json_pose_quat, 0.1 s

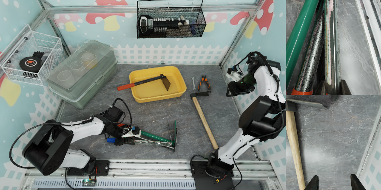R 345 -440 173, 16 3 -99, 19 -98 0, 41. L 128 92 29, -19 -67 -72, -98 11 16, 20. Camera -123 35 829, 57 0 -82, 1 -100 0
{"right": {"position": [0.345, -0.440, 0.173], "rotation": [0.009, -0.992, -0.094, -0.082], "gripper": 0.041}, "left": {"position": [0.128, 0.092, 0.029], "rotation": [0.324, 0.639, -0.671, 0.190], "gripper": 0.020}}

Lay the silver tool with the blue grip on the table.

{"right": {"rotation": [0.009, -0.992, -0.094, -0.081]}, "left": {"position": [0.124, 0.094, 0.041], "rotation": [0.327, 0.641, -0.670, 0.183], "gripper": 0.000}}
